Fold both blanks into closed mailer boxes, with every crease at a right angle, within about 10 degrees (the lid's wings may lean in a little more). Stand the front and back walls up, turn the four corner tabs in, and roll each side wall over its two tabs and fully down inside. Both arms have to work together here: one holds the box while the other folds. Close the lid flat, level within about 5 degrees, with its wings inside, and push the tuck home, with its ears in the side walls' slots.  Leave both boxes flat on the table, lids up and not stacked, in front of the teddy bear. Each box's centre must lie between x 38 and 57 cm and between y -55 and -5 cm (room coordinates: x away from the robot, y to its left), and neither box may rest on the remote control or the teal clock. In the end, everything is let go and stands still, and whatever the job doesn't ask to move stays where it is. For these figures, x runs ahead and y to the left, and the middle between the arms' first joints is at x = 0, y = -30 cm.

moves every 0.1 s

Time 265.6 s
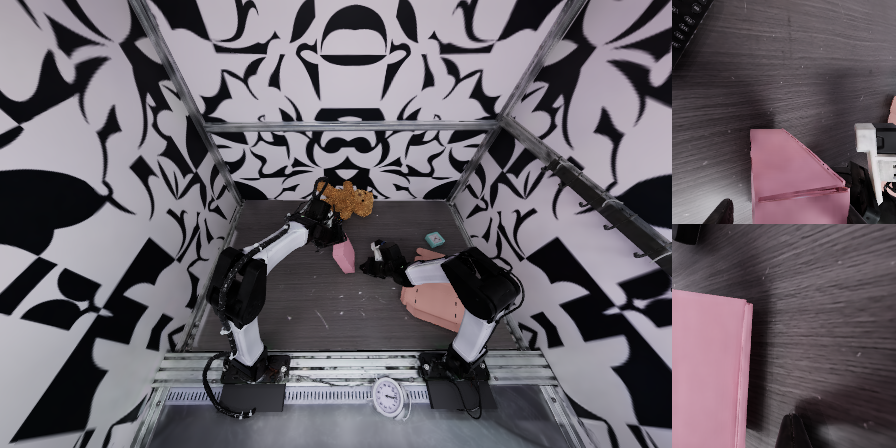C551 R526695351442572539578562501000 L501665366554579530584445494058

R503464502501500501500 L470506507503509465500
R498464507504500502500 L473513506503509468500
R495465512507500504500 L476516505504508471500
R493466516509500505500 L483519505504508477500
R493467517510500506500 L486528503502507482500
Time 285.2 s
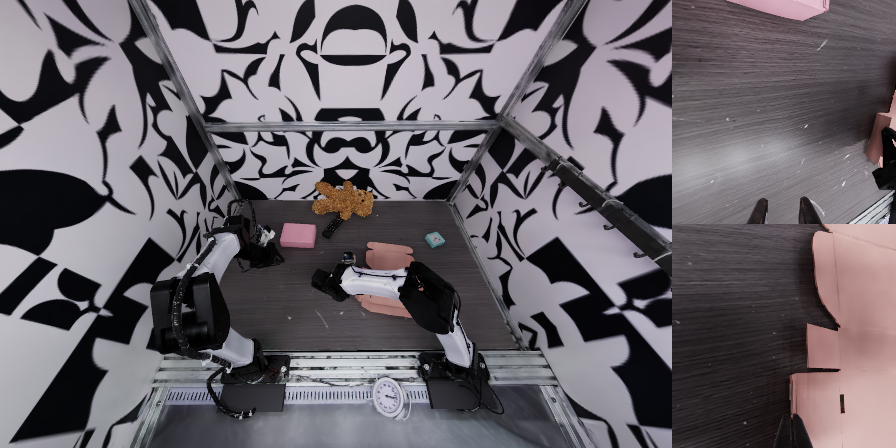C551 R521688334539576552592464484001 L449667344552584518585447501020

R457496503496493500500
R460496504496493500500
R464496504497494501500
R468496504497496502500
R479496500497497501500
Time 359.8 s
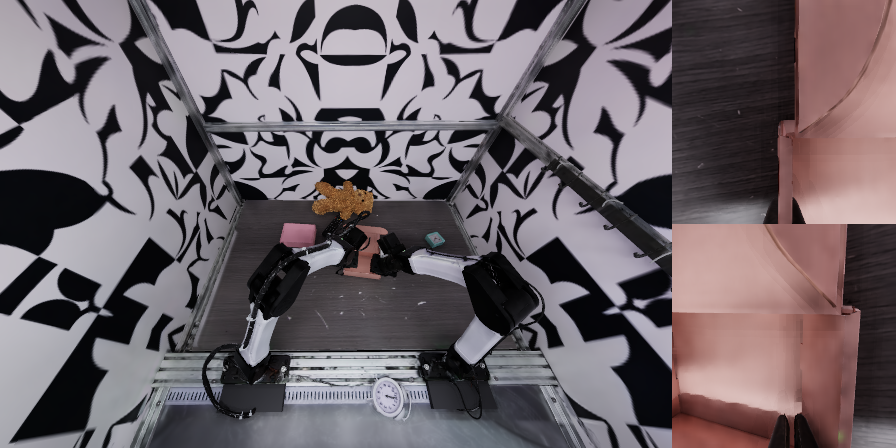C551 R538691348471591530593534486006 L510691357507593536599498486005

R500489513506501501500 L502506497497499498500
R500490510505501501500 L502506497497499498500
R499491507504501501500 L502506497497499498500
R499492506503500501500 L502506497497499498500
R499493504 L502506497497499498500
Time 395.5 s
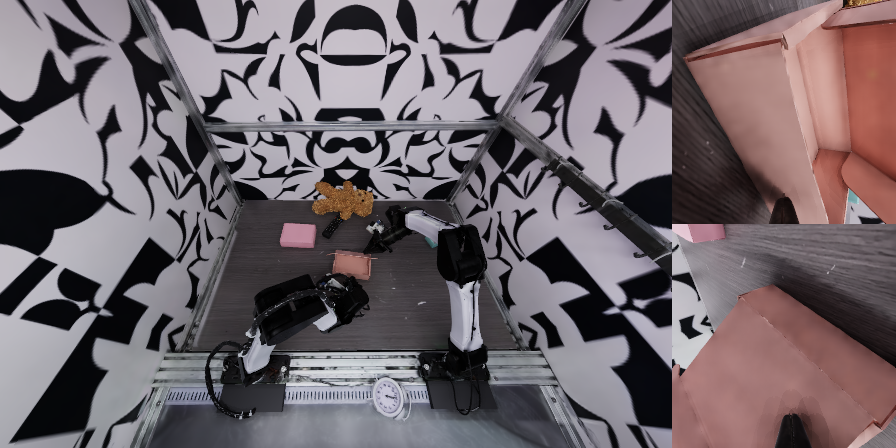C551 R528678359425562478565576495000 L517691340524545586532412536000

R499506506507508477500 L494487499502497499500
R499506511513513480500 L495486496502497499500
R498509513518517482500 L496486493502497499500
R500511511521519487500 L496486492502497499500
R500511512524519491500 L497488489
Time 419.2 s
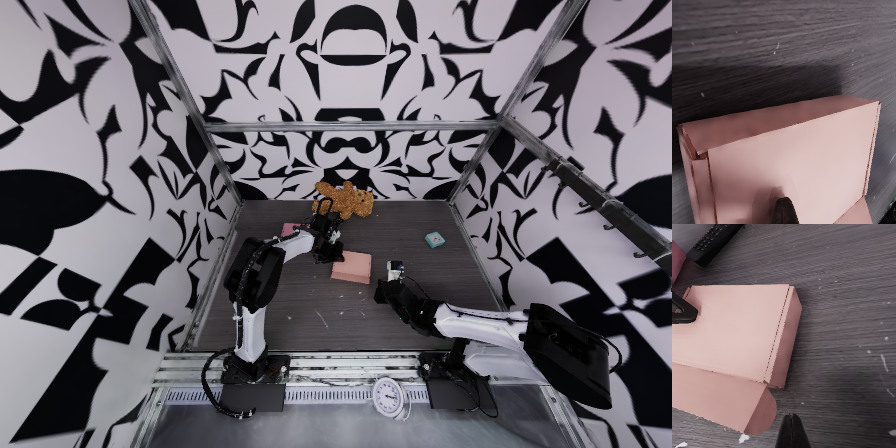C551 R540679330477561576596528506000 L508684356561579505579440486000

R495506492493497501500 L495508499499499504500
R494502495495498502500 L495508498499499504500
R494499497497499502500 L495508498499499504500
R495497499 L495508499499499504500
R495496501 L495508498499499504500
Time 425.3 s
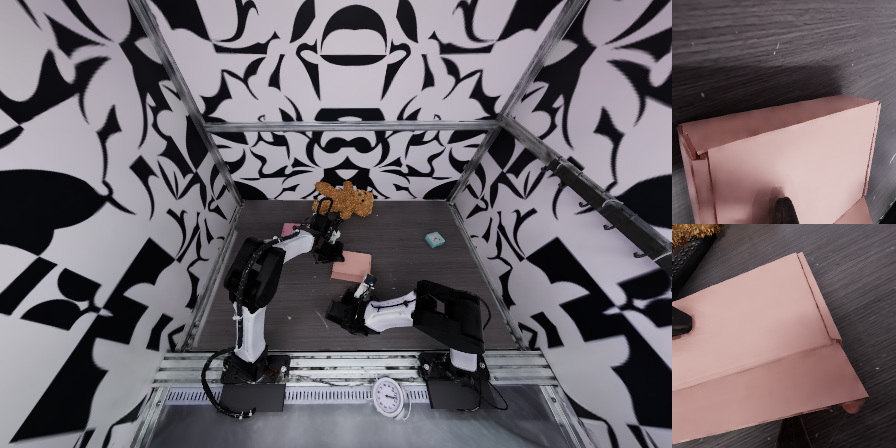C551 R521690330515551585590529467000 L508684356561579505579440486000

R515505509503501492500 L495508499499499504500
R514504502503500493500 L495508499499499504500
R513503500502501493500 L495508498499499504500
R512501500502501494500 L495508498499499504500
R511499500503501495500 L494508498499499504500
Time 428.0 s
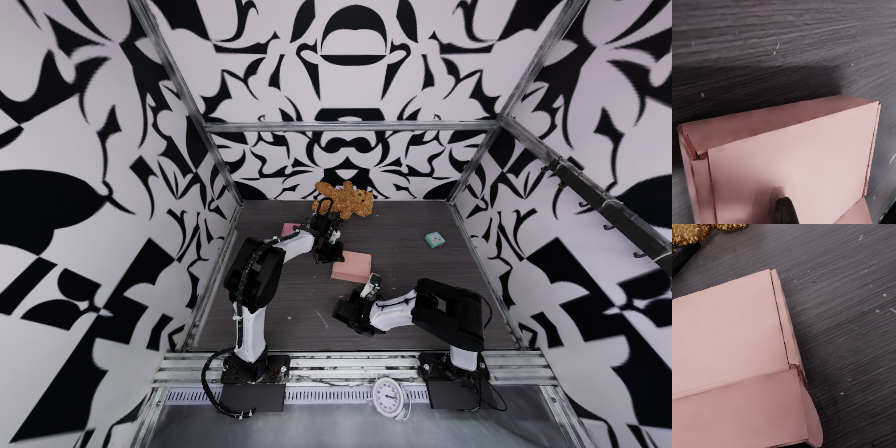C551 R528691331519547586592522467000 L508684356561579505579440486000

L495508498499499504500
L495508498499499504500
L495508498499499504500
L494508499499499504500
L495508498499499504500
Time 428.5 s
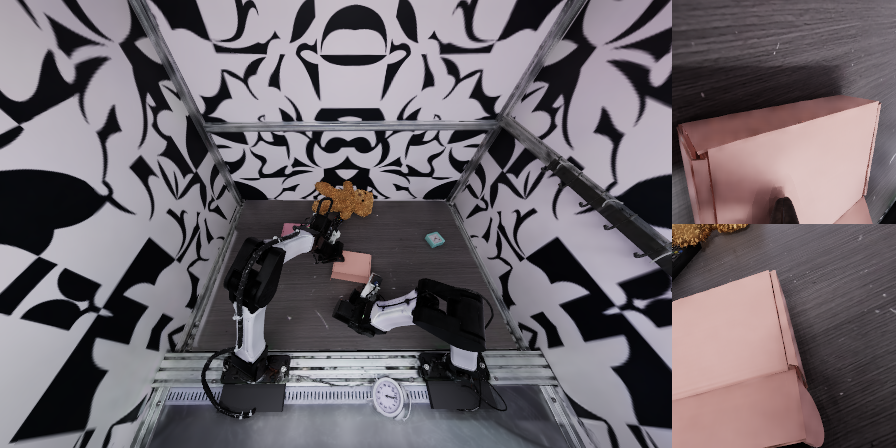C551 R528691331519547586591523467000 L508684356561579505579440486000

L495508498499499504500
L495508498499499504500
R498501500 L495508498499499504500
R496501500 L495508498499499504500
R492501500499500499500 L494508498499499504500
R488501500 L495508499499499504500
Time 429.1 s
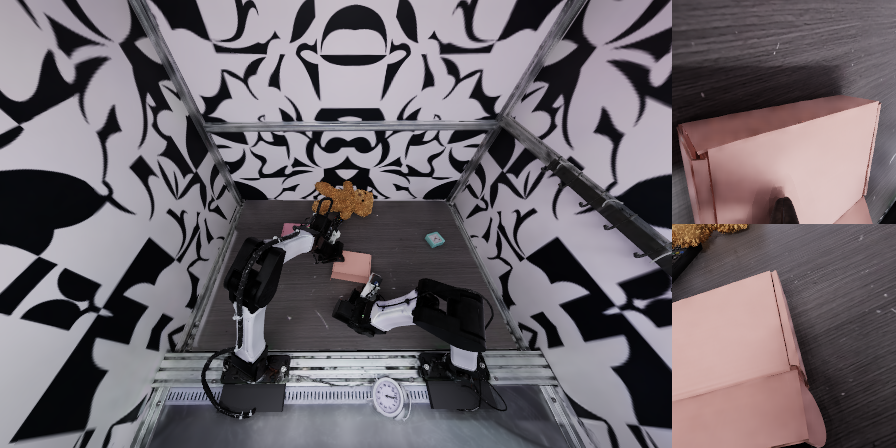C551 R528691331519547586591524467000 L508684356561579505579440486000

R487501497499501499500 L495508498499499504500
R490505493499502498500 L494508499499499504500
R495507481498502496500 L495508499499499504500
R498506472498502494500 L495508498499499504500
R495499467498500494500 L495508498499499504500
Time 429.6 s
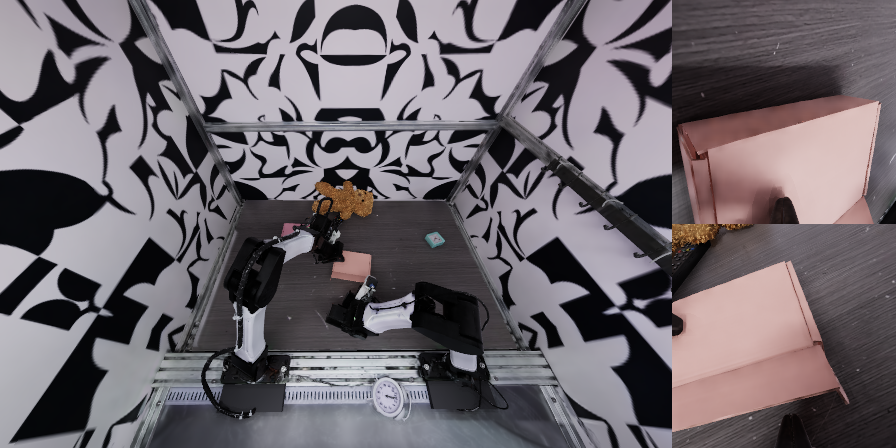C551 R523689327518549585591526466000 L508684356561579505579440486000

R493493468498498493500 L495508498499499504500
R497484477497493494500 L495508498499499504500
R502477486495489495500 L494508499499499504500
R504480493496491497500 L495508499499499504500
R501488495496494497500 L495508498499499504500
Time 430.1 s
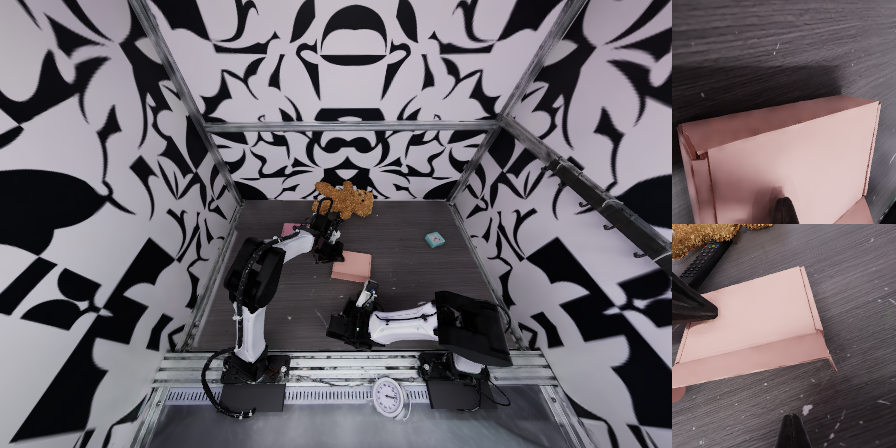C551 R521680320511549586593524474000 L508684356561579505579440486000

R498503497496496496500 L495508498499499504500
R500510496496498495500 L494508498499499504500
R500510496496498496500 L495508498499499504500
R500509497497499497500 L495508498499499504500
R500509497497499497500 L494508498499499504500
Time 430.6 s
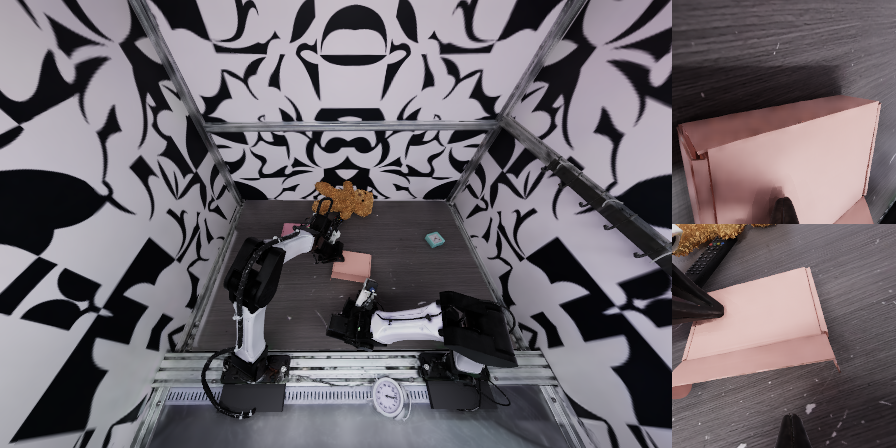C551 R521680320510551586594523475000 L508684356561579505579440486000

R501508498498499497500 L495508498499499504500
R500505498 L495508498499499504500
L495508498499499504500
L494508498499499504500
L494508498499499504500
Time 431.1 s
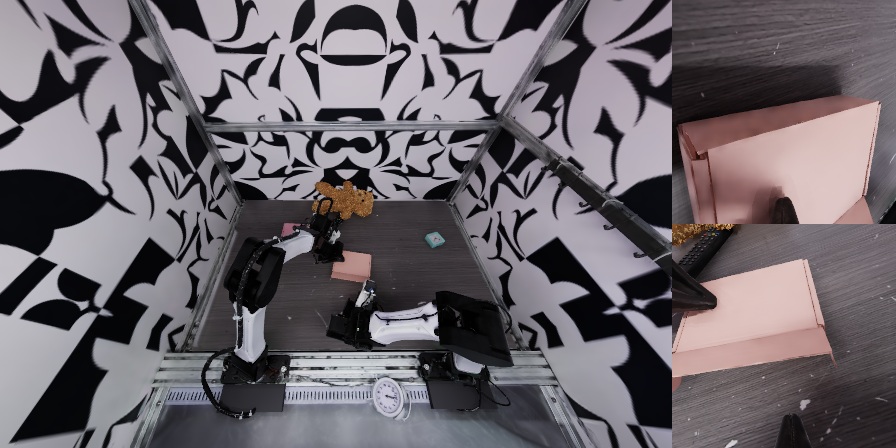C551 R521682319511552585595520475000 L508684356561579505579440486000

L495508498499499504500
L495508498499499504500
R489489500490491508500 L495508498499499504500
R480478499479481516500 L495508498499499504500
R475467506474475527500 L495508498499499504500
R471458513473473535500 L495508499499499504500
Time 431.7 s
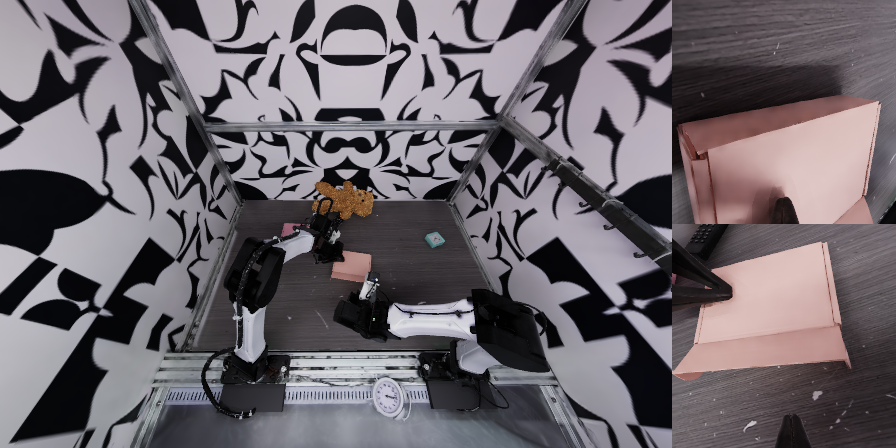C551 R520676321493567574594530482000 L508684356561579505579440486000

R471471520476473536500 L494508498499499504500
R471486523478473535500 L495508498499499504500
R477502522483479528500 L495508498499499504500
R480506522489484524500 L494508498499499504500
R481511514496490517500 L495508498499499504500
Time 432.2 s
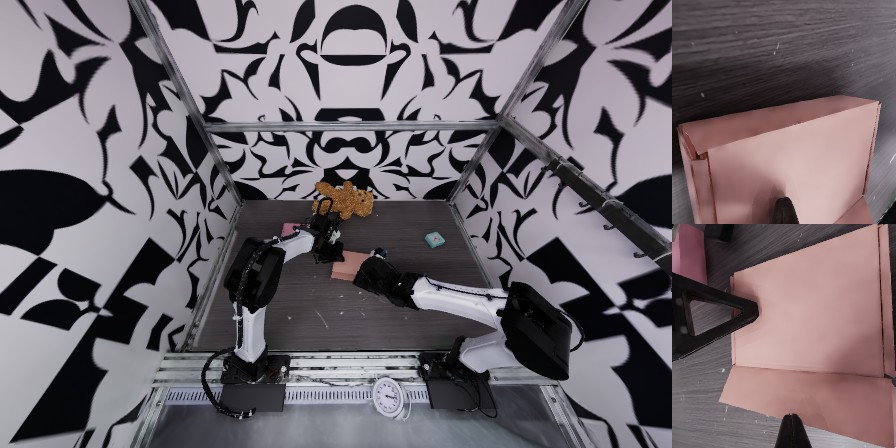C551 R519676333461576551583553483000 L508684356561579505579440486000

R485515508500494510500 L495508498499499504500
R487509502503497507500 L494508498499499504500
R489502501504498507500 L494508498499499504500
R489497501505498508500 L495508498499499504500
R489498501505499507500 L495508498499499504500
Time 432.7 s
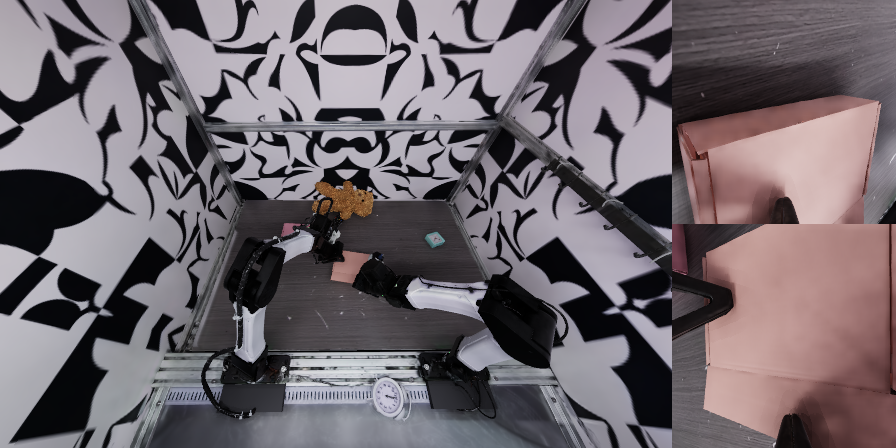C551 R518684333459577548582554484000 L508684356561579505579440486000

R489499502506500507500 L495508498499499504500
R489498504506501506500 L495508498499499504500
R491497506508503506500 L494508499499499504500
R492496508509504506500 L494508498499499504500
R493498506509503505500 L495508498499499504500
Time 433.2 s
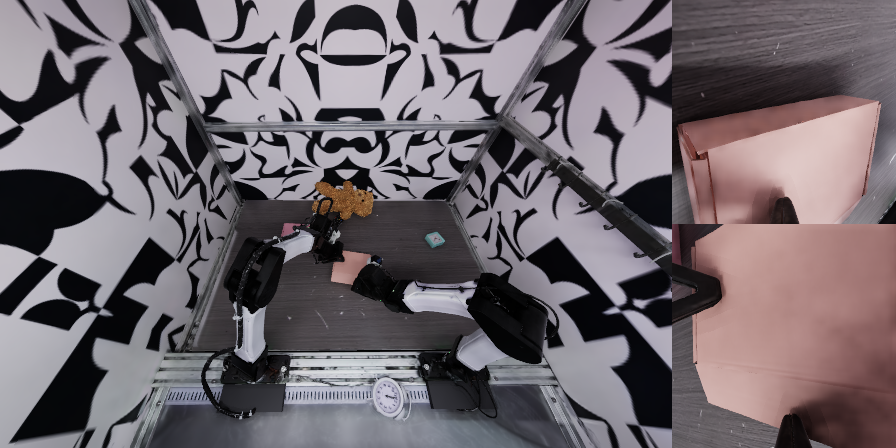C551 R518688332460576551583554485000 L508684356561579505579440486000

R494500505507503504500 L495508498499499504500
R493497505506502505500 L494508498499499504500
R493493505506502506500 L494508498499499504500
R493491505505502506500 L495508498499499504500
R493490505505501506500 L495508498499499504500
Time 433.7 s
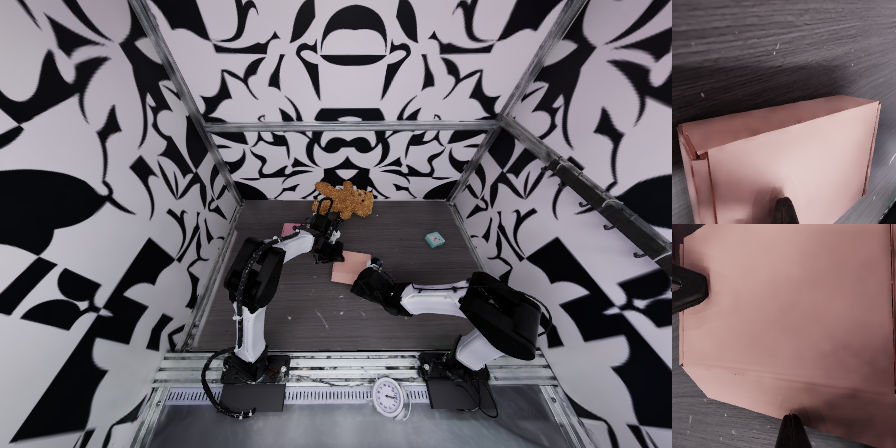C551 R518690332461575553583554485000 L508684356561579505579440486000

R493490505505501506500 L495508498499499504500
R493490505505501506500 L495508498499499504500
R494491505504501505500 L495508498499499504500
R494491504503500504500 L494508498499499504500
R496493503502500503500 L495508498499499504500
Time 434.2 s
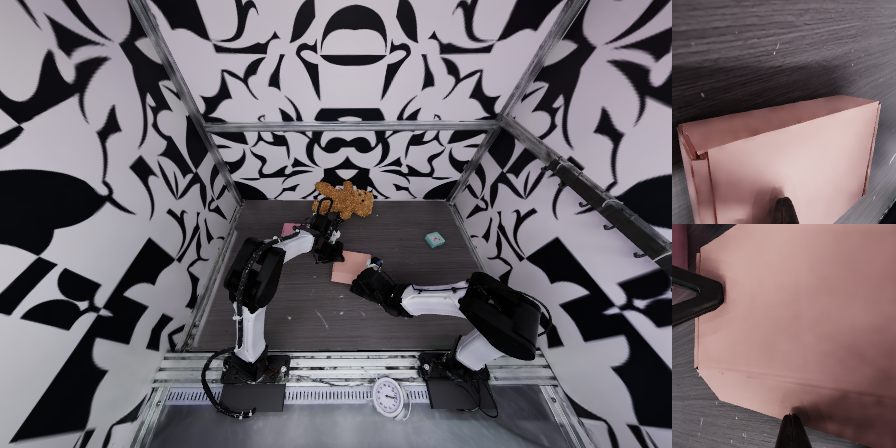C551 R516688333459572556581557486000 L508684356561579505579440486000

R498496502 L494508498499499504500
R499497501 L494508498499499504500
L495508498499499504500
L495508498499499504500
L494508498499499504500
R500499505504503501500 L494508498499499504500
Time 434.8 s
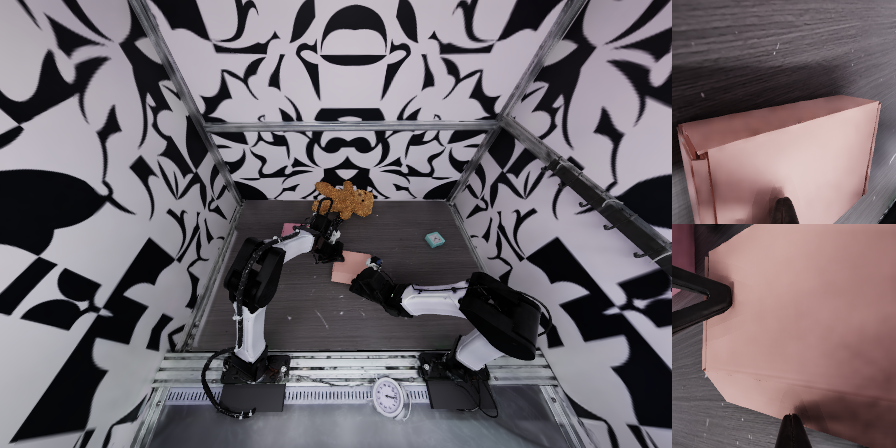C551 R516688333458571557580558486000 L508684356561579505579440486000

R500499511508506501500 L495508498499499504500
R501501512510508500500 L495508498499499504500
R501506512511508499500 L495508498499499504500
R502510509509507498500 L495508499499499504500
R503511507508506498500 L494508498499499504500
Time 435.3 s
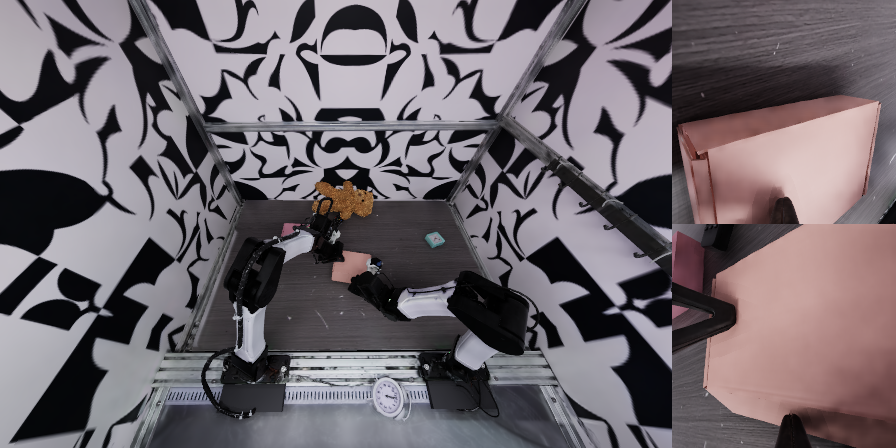C551 R516689336462564566579560487000 L508684356561579505579440486000

R503510507504504498500 L495508498499499504500
R502509506502502498500 L495508498499499504500
R504507510 L494508498499499504500
R505507513500502497500 L494508498499499504500
R505506513500502497500 L494508498499499504500
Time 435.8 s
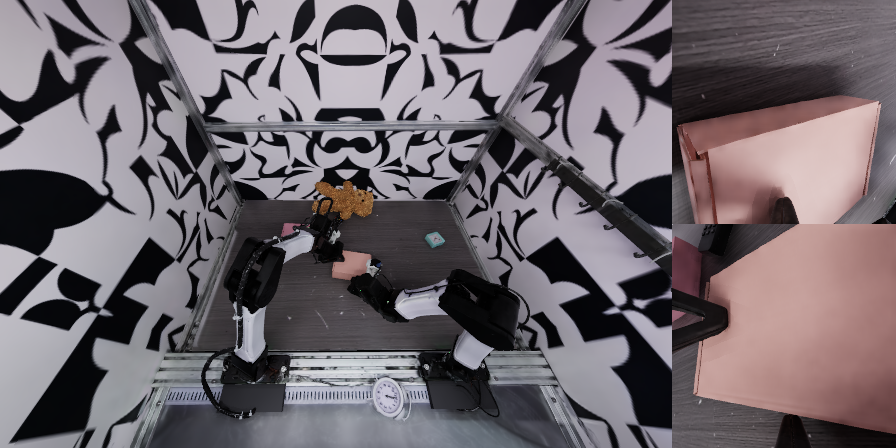C551 R516690337464563568579560487000 L508684356561579505579440486000

R503504511 L495508498499499504500
R500502508 L495508498499499504500
R500501507 L494508497498499504500
R500501507 L494508497498499504500
R500501507 L494508497498499504500
R500501507 L494508497498499504500
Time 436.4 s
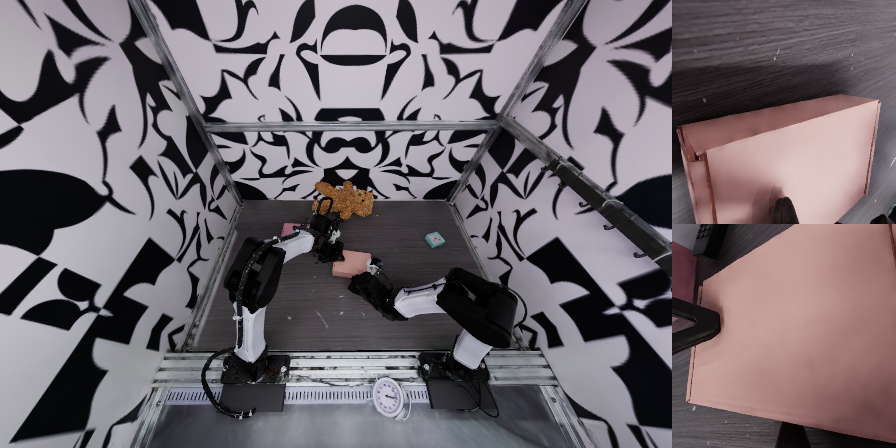C551 R517691338465564568580559487000 L508684356561579506579441486000

R500501505 L494508496498500504500
R501501503 L494508494497500504500
L495508493497500503500
L495508493496500503500
L495508493496500503500
L495508493496500503500
L495508493496500503500
R500501504500499500500 L495508496496500504500
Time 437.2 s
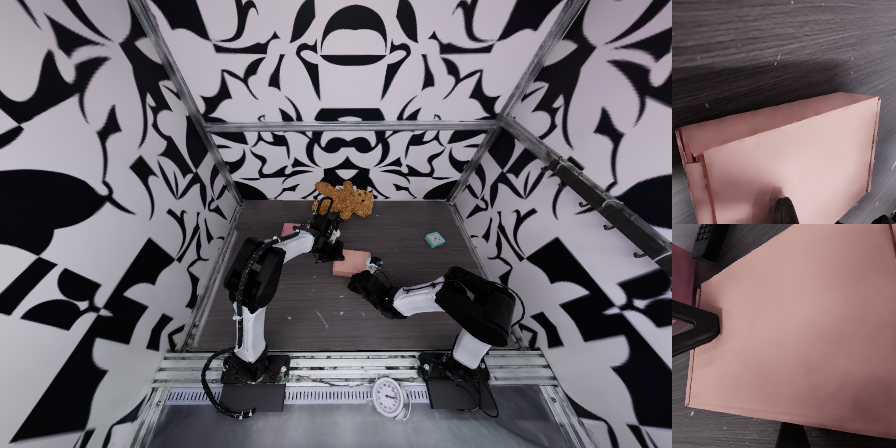C551 R517691339465564568580558487000 L508684357560579507579441485000

R500501507 L495507499495500504500
R502500515500498500500 L497507508495500504500
R502499520 L500508516494501504500
R502498523 L502508520495501503500
R499498523500497502500 L503508520495502502500
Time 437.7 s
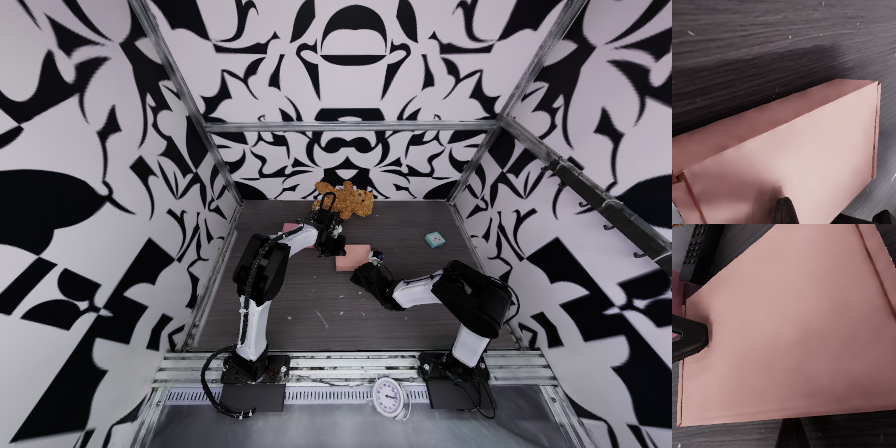C551 R520692348468565569581557485000 L510684364559580507580442486000

R497498518500496502500 L500508516495501502500
R496497515500496502500 L499508515496501502500
R495497509500497502500 L498508510496501502500
R494497505500497502500 L498507507497501502500
R493497501500497502500 L497508502497501502500
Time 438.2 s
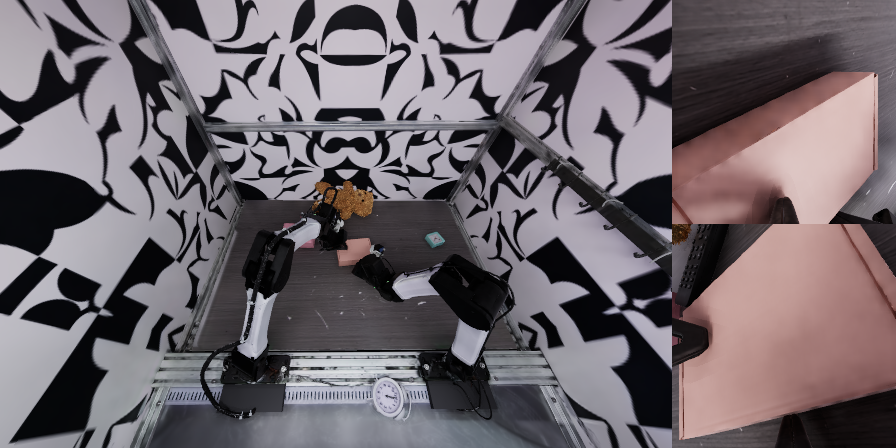C551 R522692354468564570581557484000 L512684370559580506580442486000

R492498498499497502500 L496507500497501501500
R492498497499497502500 L496508499497501501500
R492498497499497502500 L496508499497501501500
R492498497500497502500 L496508499497500501500
R492498497500497502500 L496508499497500501500
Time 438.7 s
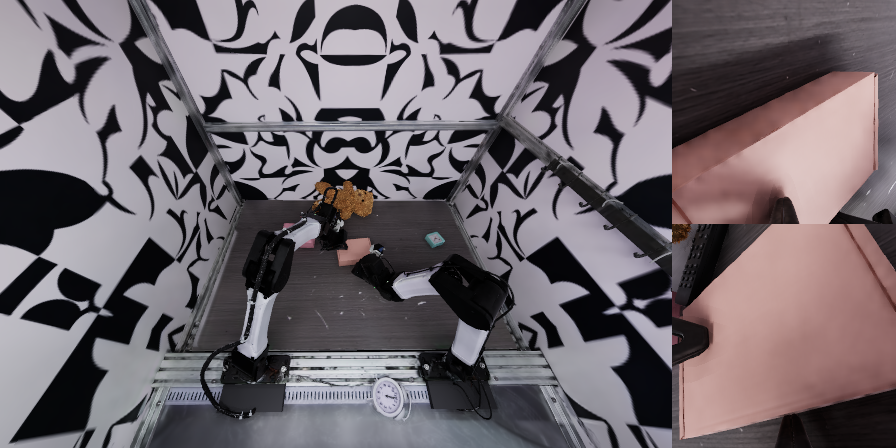C551 R522692354468565569581557485000 L512684370559581506580442486000

R493498498500497502500 L496508499497500501500
R494498498 L496507499497500501500
R496499498 L496508499497501501500
R497499498 L496508499497501501500
L496508499497501501500
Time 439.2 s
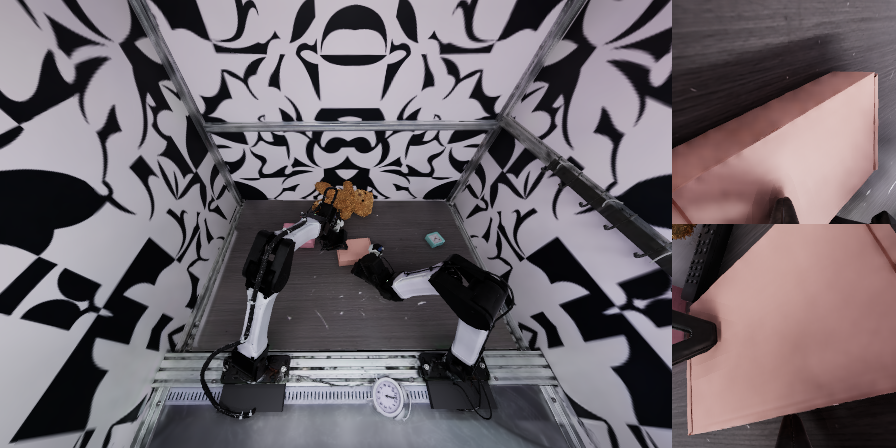C551 R520692354465564568580558486000 L512684370559581506580442486000

L496508499497500501500
L496507499497500501500
R502500496 L497501497496500502500
R503500492500501500500 L499494495494500503500
R506498480499498498500 L500482501496498502500
R509497469498495495500 L501471508499496500500
R520490467497484489514 L497463508504484497514
